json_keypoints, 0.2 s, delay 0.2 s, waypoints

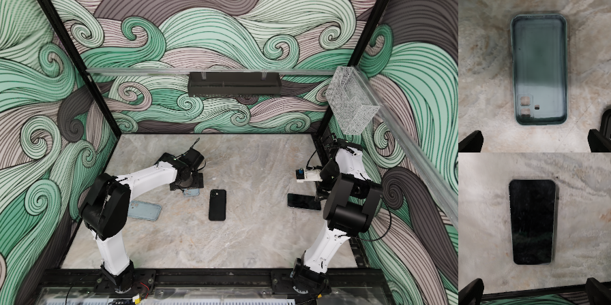R 317 -412 116, 0 13 -99, 99 -14 -2, 92. L 361 125 79, 36 7 -93, 13 -99 -3, 93. Camera -137 -51 883, 65 0 -76, 0 -100 0
{"right": {"points": [316.8, -427.7, 234.4, 261.1, -403.8, 116.7, 372.0, -419.6, 114.3]}, "left": {"points": [316.9, 116.0, 190.5, 367.9, 69.0, 77.5, 353.1, 180.5, 80.5]}}

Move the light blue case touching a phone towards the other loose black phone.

{"right": {"points": [316.7, -427.6, 234.6, 260.6, -403.8, 116.9, 372.1, -419.4, 114.4]}, "left": {"points": [322.0, 115.1, 201.5, 378.4, 66.4, 91.8, 363.2, 178.3, 92.4]}}
